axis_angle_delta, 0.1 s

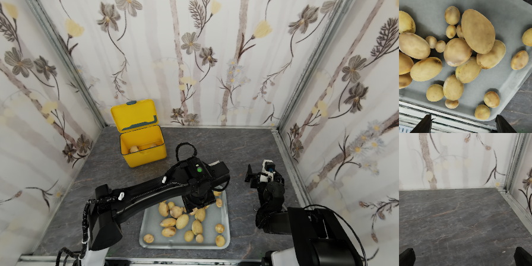R 366 -327 131, 98 -10 -15, -10 -100 1, 95. L 196 -50 142, 1 -2 -100, 38 -92 2, 62. Camera -44 -50 803, 68 0 -73, 1 -100 1

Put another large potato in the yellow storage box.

right position: 0.0 0.0 0.0
left position: -1.7 0.0 -1.7; rotation: 0.06 0.06 -1.00 7.3; gripper: 6.0
